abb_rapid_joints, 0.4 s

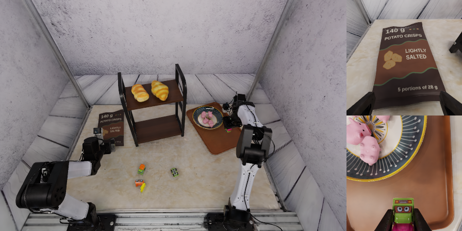R joints -11 125 106 -57 -6 -24, 481 -385 90, 27 5 -96, 22 -98 1, 26. L joints 2 89 25 34 -5 -1, 388 333 86, 87 11 -48, 11 -99 -3, 87. Camera -130 -59 886, 66 0 -75, -1 -100 -1
T_ROB_R: MoveAbsJ [-10.5,125.2,106.2,-56.5,-5.8,-23.9], vmax, fine, tool0;
T_ROB_R: g_MoveTo 25.9;
T_ROB_L: MoveAbsJ [2.0,88.9,25.4,34.1,-4.9,-0.6], vmax, fine, tool0;
T_ROB_L: g_MoveTo 87.0;

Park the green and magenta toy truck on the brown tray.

T_ROB_R: MoveAbsJ [-14.7,135.5,119.3,-59.3,-10.6,-35.1], vmax, fine, tool0;
T_ROB_R: g_MoveTo 15.1;
